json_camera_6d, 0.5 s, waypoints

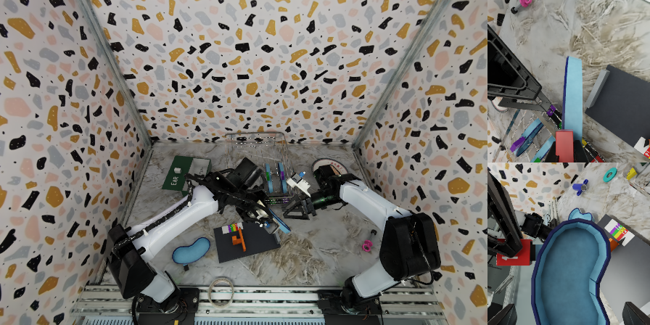R 147 170 743, -92 36 12, 12 -2 99, 82. L 74 162 694, 61 47 63, -64 76 5, 11. Camera 870, 2 -64 -77
{"right": {"position": [0.147, 0.170, 0.743], "rotation": [-0.361, -0.932, 0.030, 0.123, -0.015, 0.992], "gripper": 0.082}, "left": {"position": [0.074, 0.162, 0.694], "rotation": [0.456, 0.439, -0.774, -0.643, 0.764, 0.054], "gripper": 0.011}}

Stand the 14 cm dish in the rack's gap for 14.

{"right": {"position": [0.169, 0.180, 0.719], "rotation": [-0.619, -0.777, -0.116, 0.193, -0.293, 0.936], "gripper": 0.082}, "left": {"position": [0.022, 0.160, 0.669], "rotation": [0.716, 0.166, -0.678, -0.369, 0.915, -0.166], "gripper": 0.000}}
